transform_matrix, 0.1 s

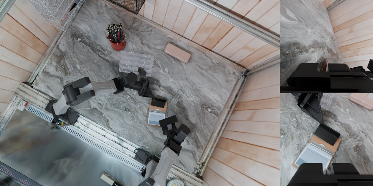R 238 -268 24, 50 52 -69, 73 -68 2, 0. L 335 -129 42, 27 -91 -32, -32 -40 86, 0. Camera 188 -124 1182, 12 6 -99, 47 -88 0
right matrix: 0.461 0.734 0.499 0.238 0.517 -0.679 0.521 -0.268 0.721 0.018 -0.692 0.024; gripper: 0.000
left matrix: 0.907 -0.324 0.271 0.335 0.129 -0.398 -0.908 -0.129 0.402 0.858 -0.319 0.042; gripper: 0.000

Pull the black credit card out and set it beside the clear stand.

right matrix: 0.498 0.728 0.471 0.230 0.516 -0.685 0.514 -0.268 0.697 -0.013 -0.717 0.018
left matrix: 0.781 -0.569 0.257 0.321 0.055 -0.347 -0.936 -0.117 0.622 0.746 -0.240 0.078
